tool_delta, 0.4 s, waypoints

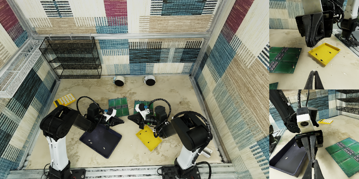R -30 753 403, -98 9 18, 20 20 96, 4. L -82 798 399, 99 10 -9, -9 -5 -99, 3. Camera 884, 0 77 63, 100 1 0

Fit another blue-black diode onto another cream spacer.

R523490510515511474496 L527495509504512505497
